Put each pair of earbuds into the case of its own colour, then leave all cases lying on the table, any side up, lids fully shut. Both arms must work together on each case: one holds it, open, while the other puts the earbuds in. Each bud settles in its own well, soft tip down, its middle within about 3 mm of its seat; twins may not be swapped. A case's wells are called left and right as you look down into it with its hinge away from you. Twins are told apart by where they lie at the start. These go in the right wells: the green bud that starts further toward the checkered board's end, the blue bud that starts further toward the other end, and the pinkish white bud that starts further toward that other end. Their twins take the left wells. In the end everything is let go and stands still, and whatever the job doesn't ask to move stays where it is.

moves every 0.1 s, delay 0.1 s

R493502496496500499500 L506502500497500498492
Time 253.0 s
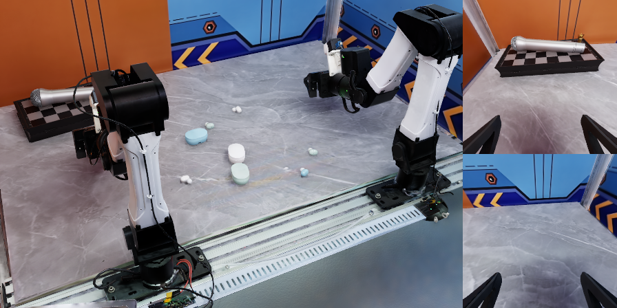C538 R564676563471534589595501531093 L420676497451535580587508549093

R485503491492500499500 L512505500493501495492
R475503483485501498488 L521507497488501491481
R468498478481503498488 L526505495484500489485
R479498484484505498493 L518503495487498491491
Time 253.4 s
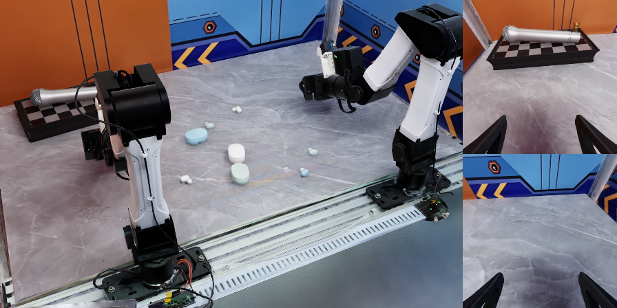C538 R555676559469544584594502534082 L427678497456545578589507546071

R484505479481507495491 L519509490484497490484
R486512473477508493491 L521516486480496488485
R489509476480507493495 L517512487483497491492
R485504475480507494491 L521506488483497490484
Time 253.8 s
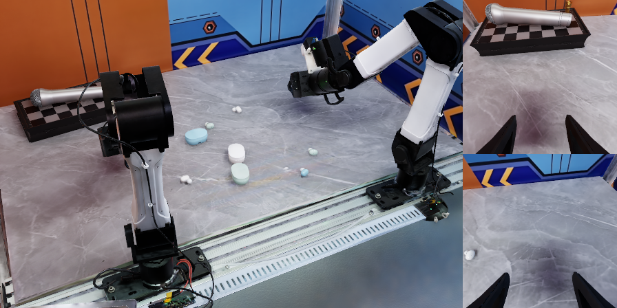C538 R545676552472561574595505532072 L435680496463562569590505544052

R485506473478508493491 L522507485482497489484
R489506477482507494495 L518505487484496491491
R485509472480507493495 L521504486483497491491
R487513469477508491495 L523505483481496490491
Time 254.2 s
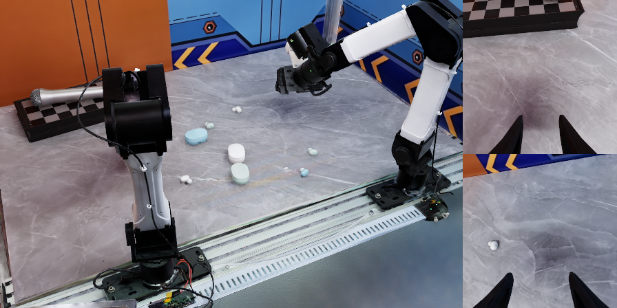C538 R539675547475572565596508528064 L441682494468573560590503543037

R489510474481507491500 L519504486484496492495
R486507471480507492500 L521506484482496491500
R487508466478507491500 L524512480479496489500
R488507471481506492500 L520510483481497491500
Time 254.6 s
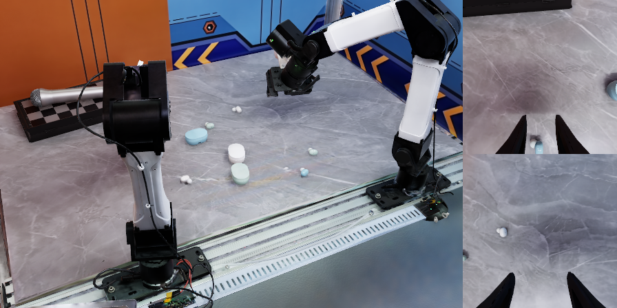C538 R530676539483585550597507522061 L449682492475585547590502544032

R486506466479505492500 L524508483480497490500
R487506463477506491500 L527508480478497489500
R489505468480505492500 L523506483481498491500
R486504465479505492500 L526506481480498490500
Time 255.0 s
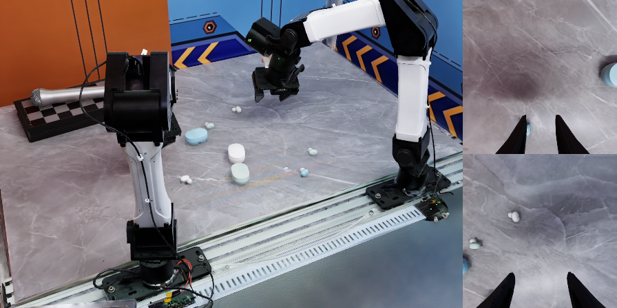C538 R522675533486592537598507519061 L456683491483592535590501544032

R489505462478505490500 L526506478479498490500
R489503467480505491500 L523505481481498491500
R491504466481504491500 L523505481482498491500
R496504468482504491500 L520504481483497492500
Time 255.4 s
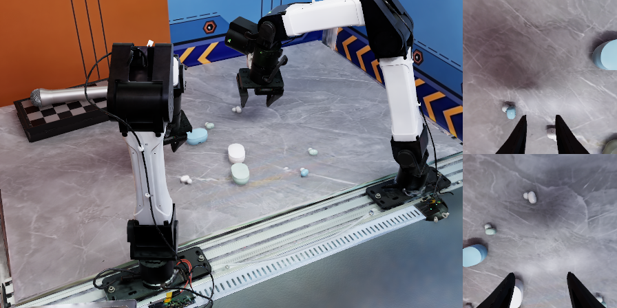C538 R515675525491597521599506515061 L463684488491597521590499544032

R496503471484504491500 L518503484484497493500
R497504474486503492500 L516502485485498494500
R500504477488503492500 L513501485487498495500
R503503481490503492500 L510503486489499497500
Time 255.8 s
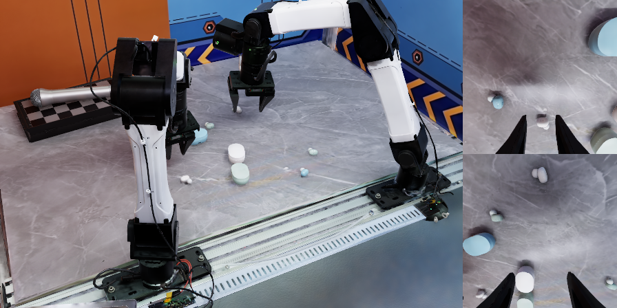C538 R510675520494599510599505512061 L468685487497599510589498545032

R504503484492502493500 L509504487490499498500
R504503485493502494500 L508506489491499498500
R504503486493501494500 L507506490492499498500
R502502487494501494500 L507506491492499498500
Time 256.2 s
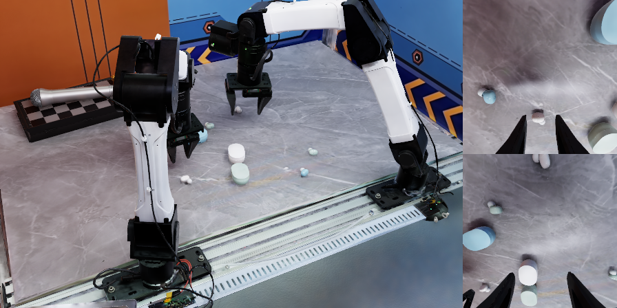C538 R509675518496600504599504511061 L471687485500600505589498545032

R502503488494501494500 L506504491493499499500
R505503489495501494500 L504503492494499499500
R507503490496501494500 L502501492495499500500
R507503492497501495500 L501500492495499500500
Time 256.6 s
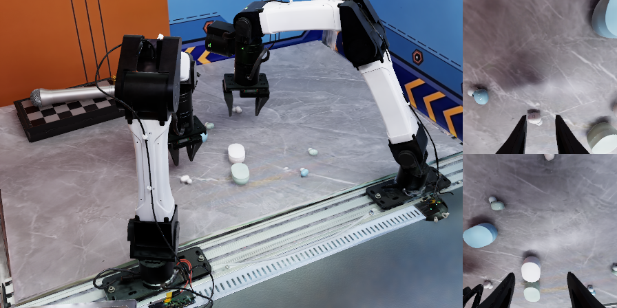C538 R508675516496600502599503510061 L472688485501600504589498545032

R506502493498500495500 L500500493495499500500
R506502493498500495500 L500500493495499500500
R505502494498500496500 L500499494496499500500
R504502496499500497500 L500499495497500500500
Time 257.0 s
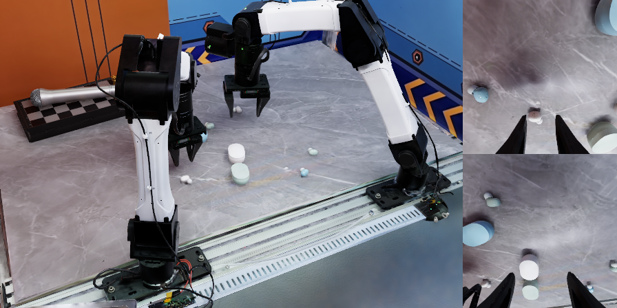C538 R509676515500600500599500510061 L472688484501600501589499546032

R503501498 L500499496
hold
hold
hold
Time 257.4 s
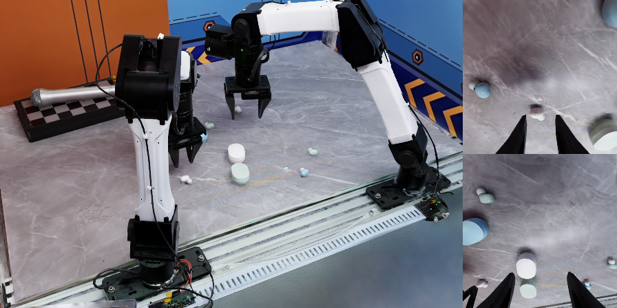C538 R510676514501600500600499510061 L472688483501600499589500546032

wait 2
L500501499500498500500
L501502498500497500500
L501504494500494500500
L502505491500492500500
L501507488500491500500
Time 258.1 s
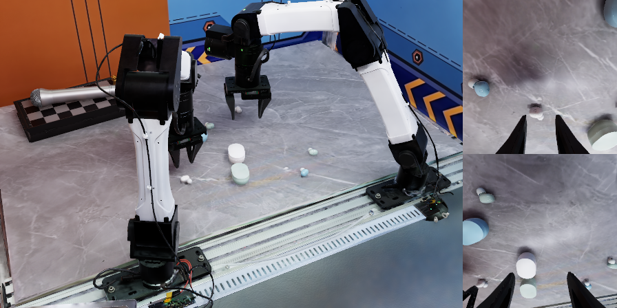C538 R510676514501600500600499510061 L473688482501600498587500549032

L501506487501490500500
L501504489503490500500
L502502491504490500500
L501504495504492500500
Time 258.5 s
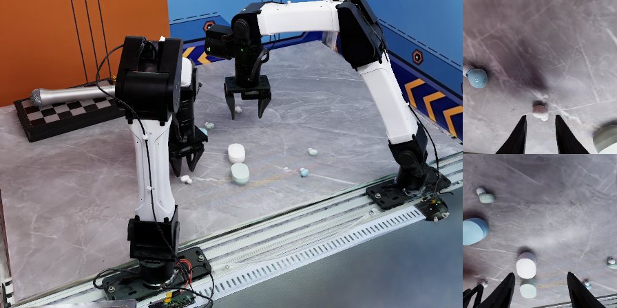C538 R510676514501600500600499510061 L473691477500600496583502556032

L501507498504494500500
L500508499503496500500
L500508500503497500500
L499509500503498500500
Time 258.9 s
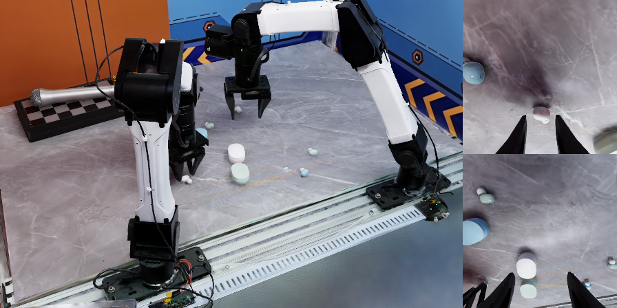C538 R510676514500600500600500510061 L473693477501600497580501560032

L499510499
L499511498
L499509499
L499507499
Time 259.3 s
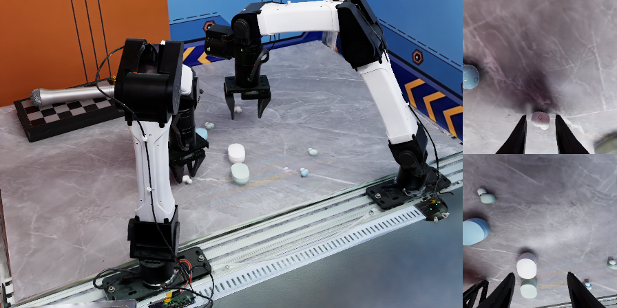C538 R510676514500600500600500510061 L473695477501600499580500560032

L499506498
L499506496
L499506496
L499505496
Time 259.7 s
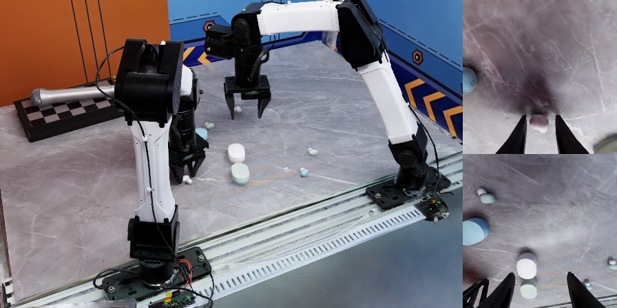C538 R510676514500600500600500510061 L473696477501600499580500560032

L499502499
hold
hold
hold
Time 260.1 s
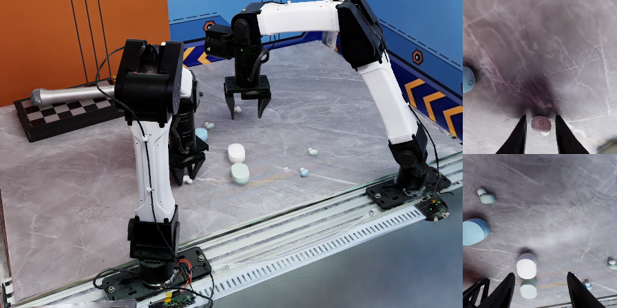C538 R510676515500600500600500510061 L473696477501600500580499561032

hold
L499500499499500500495
L499500499499500500495
L500500499500500501493
L500500500500500500493
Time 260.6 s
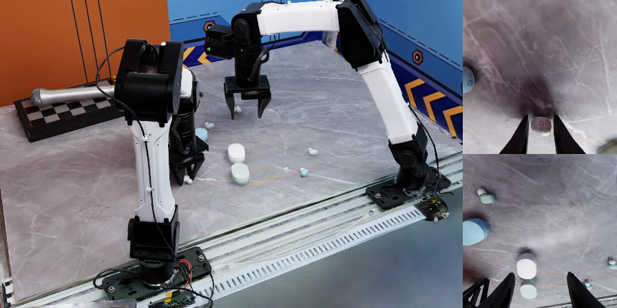C538 R510676515500600500600500510061 L473697477501600500580500561025

L500500500500500500493
L499500500500500500493
L500500500500500500493
L500500500500500500493
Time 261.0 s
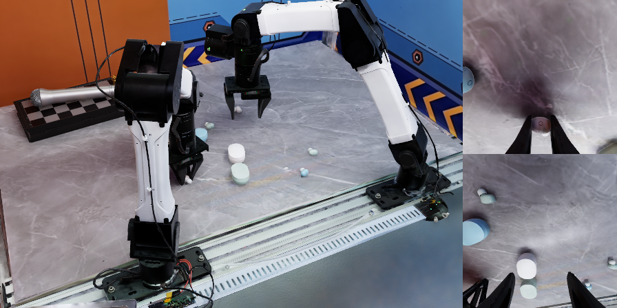C538 R510676515500600500600500510061 L473697477501600499580500561020

L500500500500500500495
L500500500500500500506
L500493499500501500500
L500487499
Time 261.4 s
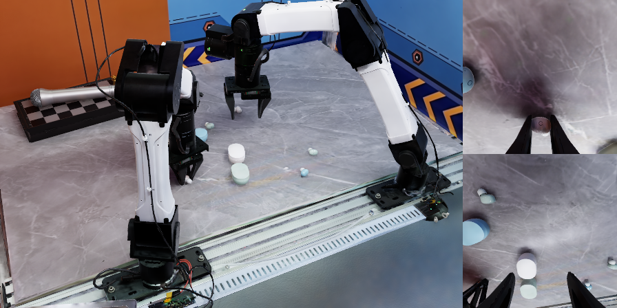C538 R510676515500600500600500510061 L473697477501600499580500561020

L503482496500507500500
R499500499499501500500 L507477495501513500500
R498500499 L511476494503520500500
R498500498 L513477492504525500500
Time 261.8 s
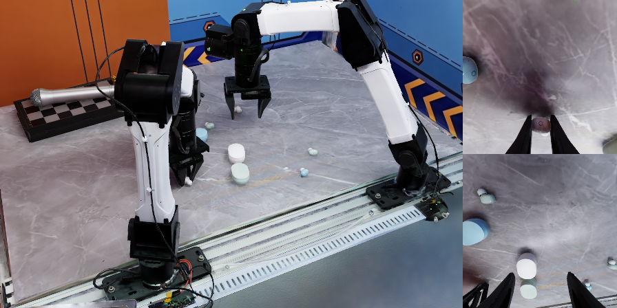C538 R510676515500600500600500510061 L475694474500600497584501554020

R497501498 L512482490504528500500
R497500497 L511487487502529500500
R497500497498502500500 L511491484501529501500
R496500497 L511493484501529501500
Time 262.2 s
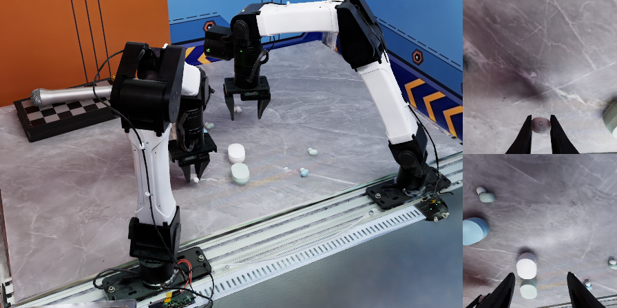C538 R510676514501600500599499510061 L479691471500600499595500530020

R496500497 L512493485502529500500
R497500496 L511493486502529500500
R496499494498501502500 L512493488502529500500
R496499493498501502500 L513494488502530500500
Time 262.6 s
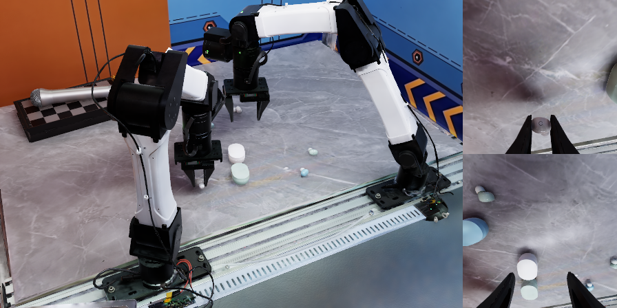C538 R509677513501600499600499510061 L484690466500600499600500499020

R496500492498501502500 L513494489502530500500
R495500490497501502500 L512494490502530499500
R495501488497501501500 L513494493502529499500
R494500487497501501500 L513494494502529499500
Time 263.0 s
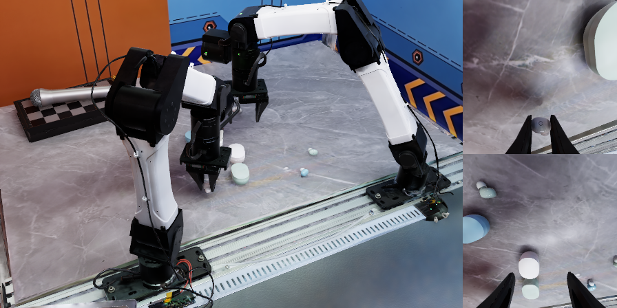C538 R508677512501600499599499510061 L487690463500600500597500474020

R494500486498501501500 L514495495501529499500
R494501485498502501500 L515496495501530499500
R494501484498502501500 L515497497501530499500
R494502483498502501500 L516498499501530499500
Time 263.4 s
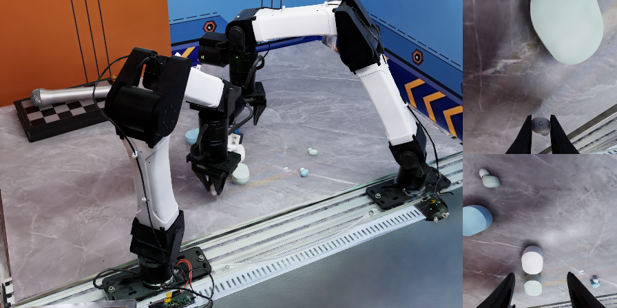C538 R506677508501600499599499511061 L492690461500600499585500448020

R494503483 L516500501500528499500
R495502484 L515501503500526499500
R496502487 L514500505501521499500
R497504490498502500500 L512497508502515498500
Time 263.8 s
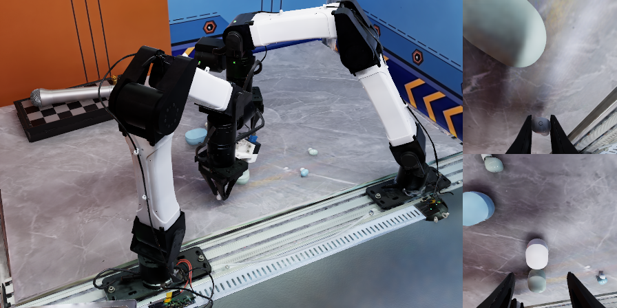C538 R505678503501600499599499511061 L495692459498600497570499428020

R498506492 L510495509503511497500
R498507493 L509495509503508497500
R498509492498501500500 L509496509503507497500
R498509493 L509496508503506497500
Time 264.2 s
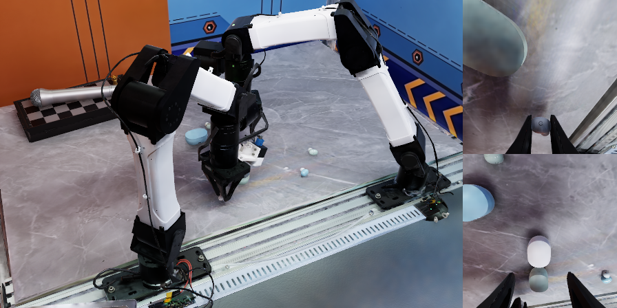C538 R504679501501600499599499511061 L496692459498600497564499423020

R498507494 L508496508503505497500
R499505496 L508495508503503497500
R499504497 L507495508502502498500
R500503498 L507495508502502498500
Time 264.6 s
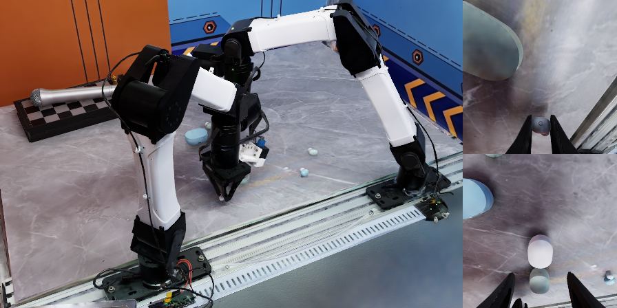C538 R504680501501600499599499511061 L497692460499600498562499421020

R500503498 L506496507502502498500
R500503497 L503498503
R500503498
R500502498
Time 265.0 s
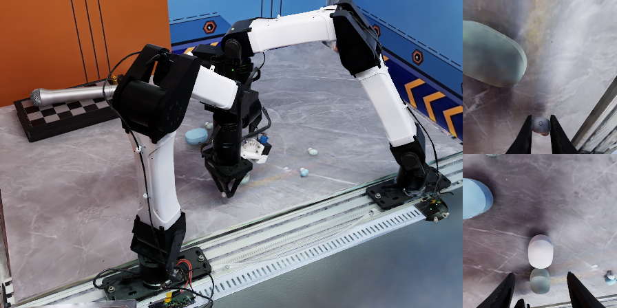C538 R504681500501600499599500510061 L498691461499600499561500420020

hold
hold
hold
hold
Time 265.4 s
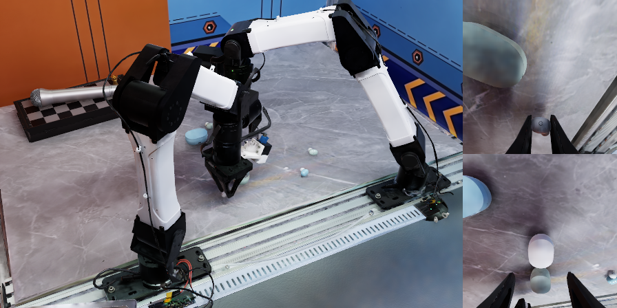C538 R504681500501600497599500510061 L498691461499600499560500420020

R501506500 L500502500
R501512500501499500500 L500504500
R500516500 L500506500
R498515501502499501500 L499509499
R495513501503499502500 L498510497
